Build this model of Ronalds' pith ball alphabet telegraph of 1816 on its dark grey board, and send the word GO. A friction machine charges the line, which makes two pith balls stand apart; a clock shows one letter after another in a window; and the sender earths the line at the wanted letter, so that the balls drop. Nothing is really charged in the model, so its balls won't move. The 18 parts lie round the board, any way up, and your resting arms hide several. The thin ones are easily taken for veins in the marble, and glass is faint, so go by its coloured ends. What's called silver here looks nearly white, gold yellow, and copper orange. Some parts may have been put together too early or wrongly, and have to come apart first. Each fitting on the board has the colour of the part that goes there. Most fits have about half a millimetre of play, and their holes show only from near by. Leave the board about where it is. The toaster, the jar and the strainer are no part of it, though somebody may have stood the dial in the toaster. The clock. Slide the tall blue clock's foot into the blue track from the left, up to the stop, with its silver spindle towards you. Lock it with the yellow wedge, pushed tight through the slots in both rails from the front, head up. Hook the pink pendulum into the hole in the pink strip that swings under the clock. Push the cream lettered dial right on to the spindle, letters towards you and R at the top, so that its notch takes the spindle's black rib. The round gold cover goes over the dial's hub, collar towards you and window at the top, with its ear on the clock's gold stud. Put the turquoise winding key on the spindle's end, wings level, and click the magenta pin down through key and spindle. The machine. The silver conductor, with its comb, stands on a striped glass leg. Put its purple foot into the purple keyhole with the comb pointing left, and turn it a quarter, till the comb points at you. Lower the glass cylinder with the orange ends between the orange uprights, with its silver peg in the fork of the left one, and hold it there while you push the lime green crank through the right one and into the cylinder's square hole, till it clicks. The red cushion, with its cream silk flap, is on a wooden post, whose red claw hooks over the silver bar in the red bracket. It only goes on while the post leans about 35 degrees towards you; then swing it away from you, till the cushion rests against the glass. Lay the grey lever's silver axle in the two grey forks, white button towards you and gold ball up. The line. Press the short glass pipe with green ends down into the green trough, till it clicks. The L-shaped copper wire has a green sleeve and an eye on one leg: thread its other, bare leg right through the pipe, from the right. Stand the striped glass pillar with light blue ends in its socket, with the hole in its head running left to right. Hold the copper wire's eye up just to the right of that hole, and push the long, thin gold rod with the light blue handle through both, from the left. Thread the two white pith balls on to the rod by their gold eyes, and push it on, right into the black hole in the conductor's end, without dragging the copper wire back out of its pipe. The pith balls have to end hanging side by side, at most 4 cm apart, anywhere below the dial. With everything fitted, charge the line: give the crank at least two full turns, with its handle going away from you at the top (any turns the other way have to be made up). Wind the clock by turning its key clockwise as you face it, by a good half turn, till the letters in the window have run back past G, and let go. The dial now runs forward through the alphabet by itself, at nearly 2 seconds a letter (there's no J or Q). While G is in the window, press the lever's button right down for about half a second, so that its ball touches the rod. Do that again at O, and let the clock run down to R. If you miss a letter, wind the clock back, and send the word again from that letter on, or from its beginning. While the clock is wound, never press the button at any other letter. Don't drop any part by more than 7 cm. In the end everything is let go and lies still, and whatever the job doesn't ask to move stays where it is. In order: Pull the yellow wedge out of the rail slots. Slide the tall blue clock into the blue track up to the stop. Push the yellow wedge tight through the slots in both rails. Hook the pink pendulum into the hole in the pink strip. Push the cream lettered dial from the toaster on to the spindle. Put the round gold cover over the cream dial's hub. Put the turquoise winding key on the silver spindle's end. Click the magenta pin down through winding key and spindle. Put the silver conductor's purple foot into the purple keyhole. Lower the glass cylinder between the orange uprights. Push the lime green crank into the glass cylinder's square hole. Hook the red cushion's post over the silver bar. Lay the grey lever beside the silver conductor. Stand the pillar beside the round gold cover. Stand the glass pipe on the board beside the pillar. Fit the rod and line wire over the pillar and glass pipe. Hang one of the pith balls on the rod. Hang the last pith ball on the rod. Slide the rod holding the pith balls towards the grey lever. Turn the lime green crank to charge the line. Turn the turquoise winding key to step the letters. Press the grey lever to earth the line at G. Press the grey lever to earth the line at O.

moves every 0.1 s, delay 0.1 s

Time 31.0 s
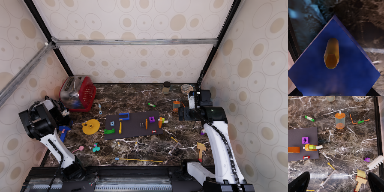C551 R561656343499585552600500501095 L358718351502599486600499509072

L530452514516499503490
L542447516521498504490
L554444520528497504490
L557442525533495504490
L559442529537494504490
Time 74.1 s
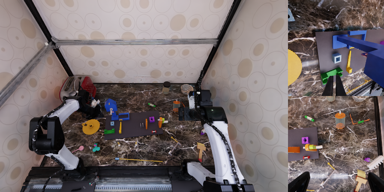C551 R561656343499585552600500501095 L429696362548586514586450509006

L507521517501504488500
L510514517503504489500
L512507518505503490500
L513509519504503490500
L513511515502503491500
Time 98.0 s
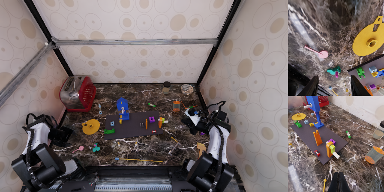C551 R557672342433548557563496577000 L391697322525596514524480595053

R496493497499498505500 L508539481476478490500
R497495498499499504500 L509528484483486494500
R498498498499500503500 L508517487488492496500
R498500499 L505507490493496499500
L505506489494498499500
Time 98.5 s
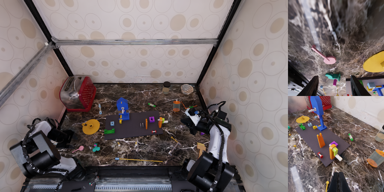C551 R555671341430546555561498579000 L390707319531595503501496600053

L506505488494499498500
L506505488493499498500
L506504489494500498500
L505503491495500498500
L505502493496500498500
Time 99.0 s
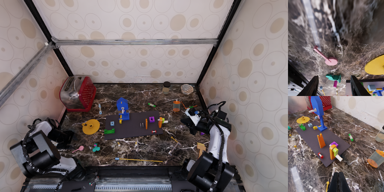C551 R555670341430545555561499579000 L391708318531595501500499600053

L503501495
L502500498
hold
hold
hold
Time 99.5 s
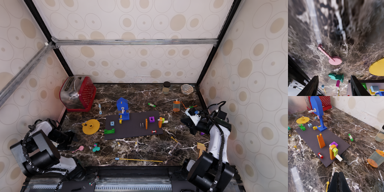C551 R555670341430545555562499579000 L392708316532595498500502600053

hold
hold
hold
hold
L503507500502500501486
L506515500502500501486
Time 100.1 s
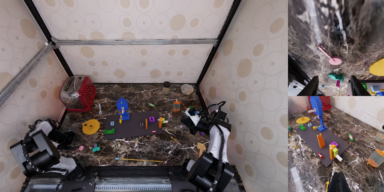C551 R555671341430545555562499579000 L392709316533595498500502600050

L507520501503500501493
L503519506504499503500
L500516509505499503500
L498511509505499503500
L498510508505498502500
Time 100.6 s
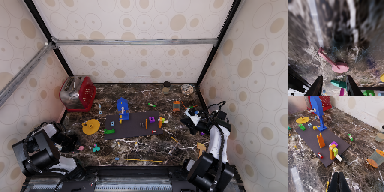C551 R555671341430545555562499579000 L396715314533594496501504600040

L498509508504499502500
L499510507504499501500
L500509508504499501500
L500510507503499501500
L500508507503499501500
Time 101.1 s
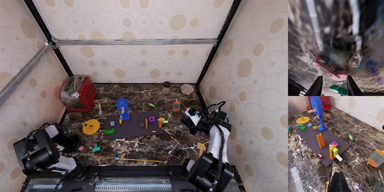C551 R555671341430545555562499579000 L396718314532595497500503600040

L500507507503499501500
L500507505503500501500
L500507505503500501500
L500507505503500500500
L500507505503500500500
L500507505503500501500
L500507505503500501500
L500507505503500501500
L499507505503500501477
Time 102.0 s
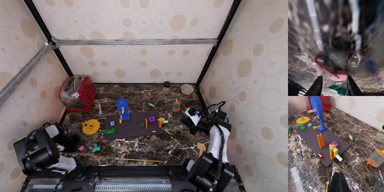C551 R555671341430545555562499579000 L396718315532595497499503600040

L499507505503500501477
L499507502502500501487
L499507500
L498507500
L498507500
L498507500
L498507500
L498507500
L498507500
L498507500
L498507500
L498507500
L498507500
L498507500501500501537
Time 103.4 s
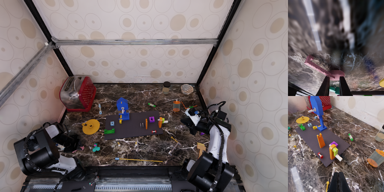C551 R555671341430546555562499579000 L397719316532595500499500600017

L498507500501500501537
L498507501501500502520
L496503504
L496500504
L496500504
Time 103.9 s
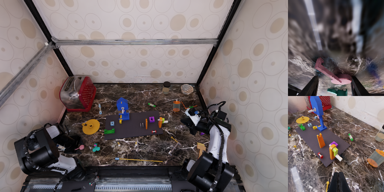C551 R555671341430546555562499579000 L397720315533594499499501600053

L496500504
L497500503
L497500503
L497500503
L498500501
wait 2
L497492500
L494483500
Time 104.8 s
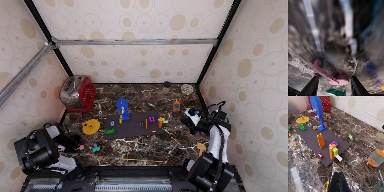C551 R555671341430546555562499579000 L396720316531595500499500600053

L492476501
L493470499
L497470494498501497500
L500470490497502496500
L503478490496502495500
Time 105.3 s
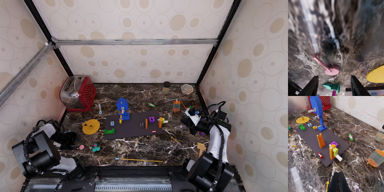C551 R555671341430546555562499579000 L391713319527596504498496600053

L506485490496502495500
L507492491497502495500
L507494492497501495500
L506494494498501496500
L506494494498501496500
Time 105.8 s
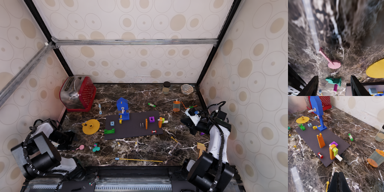C551 R555671341430546555562499579000 L391710318528596502498498600053

L505495496499501497500
L503496498
L502497500
L501498501
hold
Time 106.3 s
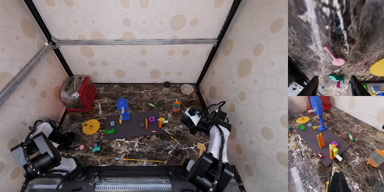C551 R555671341430546555562499579000 L392708316530595499500501600054

hold
hold
hold
L498500500499493503491
L496500499498486507491
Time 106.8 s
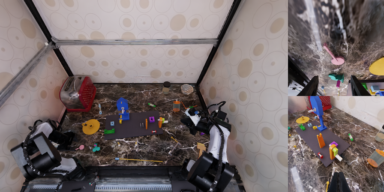C551 R555671341430546555562499579000 L392708316531595500499500600052

L494498497497478511485
L492499494496472514490
L492500491495470515487
L490502491495469516492
L492506492495475514500
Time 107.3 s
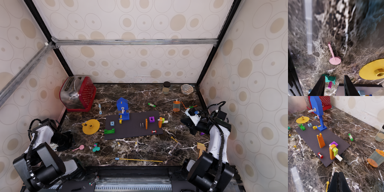C551 R555671341430546555562499579000 L390705316517598507474497597030

L494511493496480511500
L495512495496487507500
L495510496497491505500
L495507498498494504500
L496506498498496504500
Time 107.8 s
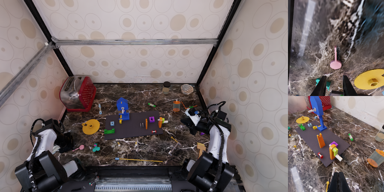C551 R555671341430546555562499579000 L390706314508599507458497591028

L497506498498498503500
L497506497498498503500
L497506497498499502500
L498504498
L499502500
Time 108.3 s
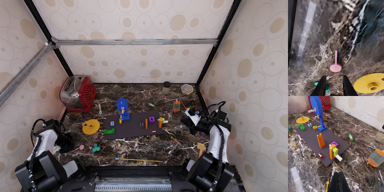C551 R555671341430546555562499579000 L389707313505600506456497590028

hold
hold
hold
hold
hold
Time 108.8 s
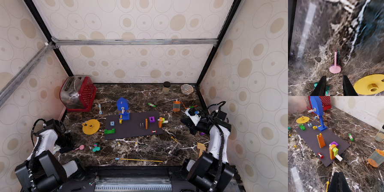C551 R555671341430546555562499579000 L389707314504600505456497590028

L501508501499500500500
L501516502498500500500
L501521503
L499520504499500501500
L497515506
L496509506
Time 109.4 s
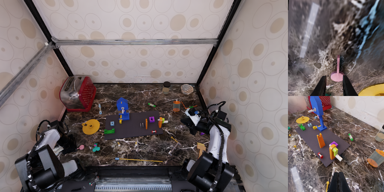C551 R555671341430546555562499579000 L390714313506600501456501590028

L496507506
L497507504
L499509502
L499509502
L499509503
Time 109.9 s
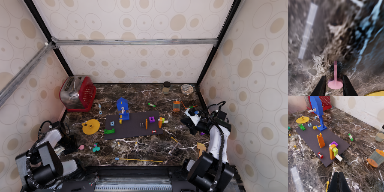C551 R555671341430546555562499579000 L389718314505600502456500590028

L498507503
L499504502
L498501502
L499500502
hold
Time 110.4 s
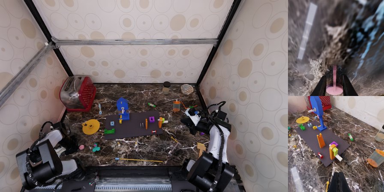C551 R555671341430546555562499579000 L389720315504600503456500590028

hold
L499500500500499500472
L499500500500499500472
L500500500499500500490
hold
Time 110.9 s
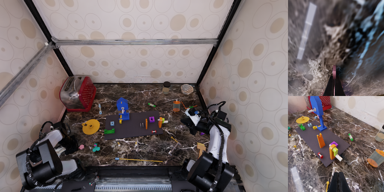C551 R555671341430546555562499579000 L389720315504600503456499590003

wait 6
L501491497499500499498
L503482494497501498498
L501474496498504499498
L497468500501507500498
L486471502502517500498
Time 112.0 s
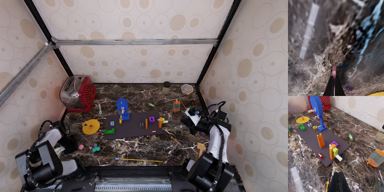C551 R555671341430546555562499579000 L389716314505600501457501590003

L477477502502526500498
L463489504501534500498
L455499506501539500498
L458509504500532500498
L463512504502524500498
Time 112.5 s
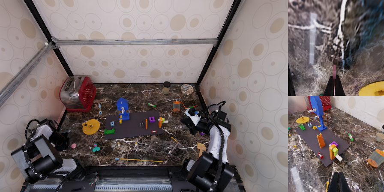C551 R555671341430546555562499579000 L378711315507600499481502598003

L476507504503516501498
L484501506504510502498
L489496507504507503498
L491495506504504503498
L492495506503503503498
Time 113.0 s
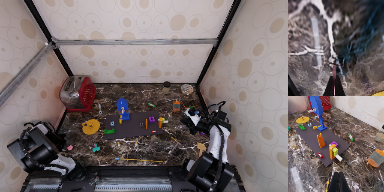C551 R555671341430546555562499579000 L372715315508600498496503600003

L493495505503502502498
L494495504503501502498
L496497503
L498498502
L499498502
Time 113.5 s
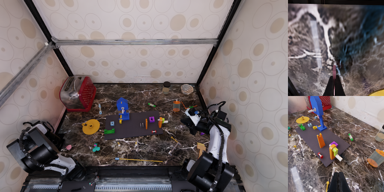C551 R555671341430546555562499579000 L371714316506600499499501600003

L500498501
L500498501
hold
hold
hold
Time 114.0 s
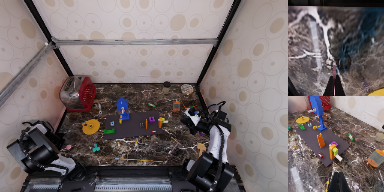C551 R555671341430546555562499579000 L370714316506600500499500600003

hold
L501504500
L501506500
L502507500
L503510499
L505513498499500499498
L506513497
L507515496
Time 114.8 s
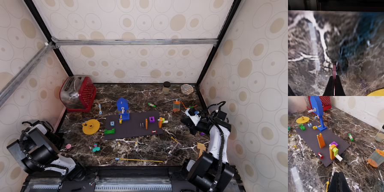C551 R555671341430546555562499579000 L369714317504600502499498600003

L507515497498500498498
L507514496
L507515496
L507516496
L507515496
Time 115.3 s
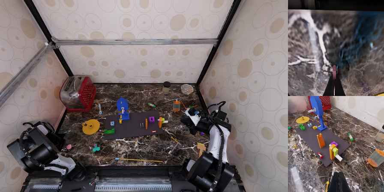C551 R555671341430546555562499579000 L369717317503600503499497600003

L507512496
L507509496
L507508496
L508508495
L508508495498500498498
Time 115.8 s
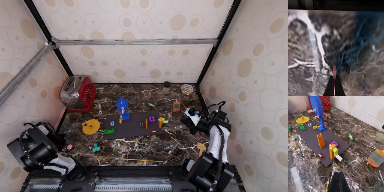C551 R555671341430546555562499579000 L369718317503600503499497600003

L507507495
L504504497
L501502500
hold
L501502500499500500514
L501502500499500499510
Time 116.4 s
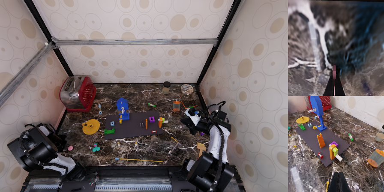C551 R555671341430546555562499579000 L371720316505600502498499600004

L501501500500500500507
hold
hold
hold
hold
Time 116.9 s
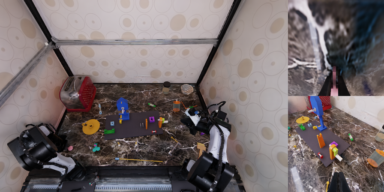C551 R555671341430546555562499579000 L371720316505600501498499600013

L499490499
L498482499
L497474500
L497469500
L497468500
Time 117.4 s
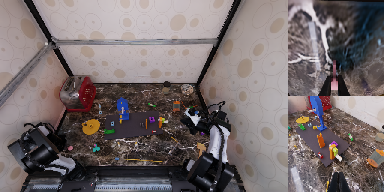C551 R555671341430546555562499579000 L371716316504600502498498600013

L499469498
L500478497
L501486496
L501493496
L499494498
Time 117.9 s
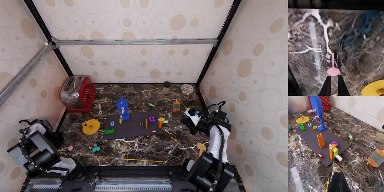C551 R555671341430546555562499579000 L370709317504600502498498600013

L498494499
L497494500
L497495501
L497496501
L499498501
